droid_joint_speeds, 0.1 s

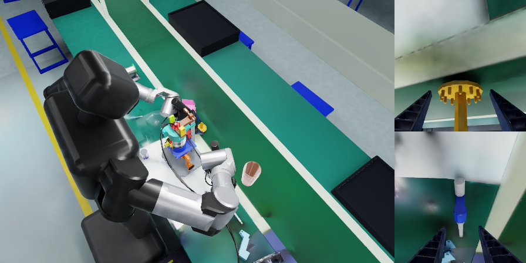R joints -61 -57 78 -98 -57 80 -122, 342 -302 72, 2 -25 -97, 100 9 -1, 44. L joints -42 37 -56 -77 33 40 -120, 480 115 18, 45 -22 -86, 43 90 0, 79. Camera 26 -536 1228, 29 45 -84, 83 -55 0

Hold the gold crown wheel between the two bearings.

[0.00, 0.00, 0.00, 0.00, 0.00, 0.00, 0.00, 0.58, -0.02, -0.07, -0.02, 0.13, 0.00, -0.06, 0.03, 0.23]
